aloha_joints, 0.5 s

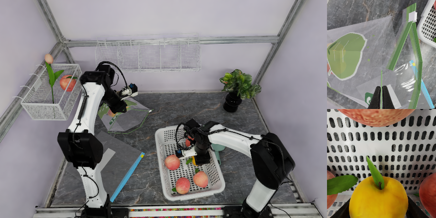R joints 37 101 67 -56 1 -61, 245 -120 53, 0 0 -100, 99 12 0, 71. L joints -4 114 125 -88 14 52, 405 237 238, 19 -28 -94, -84 -55 -1, 1. Camera -125 53 875, 64 -1 -77, -2 -100 -1
[-0.070, 1.990, 2.176, -1.535, 0.248, 0.907, 0.01, 0.648, 1.762, 1.168, -0.979, 0.009, -1.061, 0.78]

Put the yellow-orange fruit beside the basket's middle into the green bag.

[-0.070, 1.990, 2.176, -1.535, 0.248, 0.907, 0.00, 0.650, 1.715, 1.294, -1.155, 0.014, -1.059, 0.50]
